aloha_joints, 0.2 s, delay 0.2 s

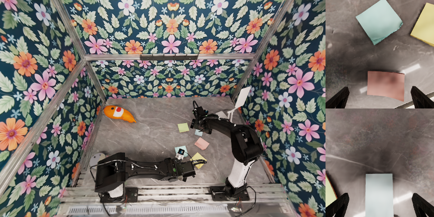R joints 20 107 71 -35 17 40, 398 -212 47, 38 -17 -91, -39 -92 1, 94. L joints -80 95 58 -39 -21 -53, 121 -13 59, 41 -16 -90, -41 -91 -2, 94. Camera -122 62 893, 64 0 -77, -1 -100 -1
[-1.390, 1.655, 1.019, -0.680, -0.371, -0.929, 1.00, 0.346, 1.874, 1.239, -0.616, 0.298, 0.707, 1.00]

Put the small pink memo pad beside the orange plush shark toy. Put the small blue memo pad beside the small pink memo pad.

[-1.386, 1.682, 1.018, -0.643, -0.327, -0.886, 1.00, 0.346, 1.875, 1.239, -0.616, 0.299, 0.707, 1.00]
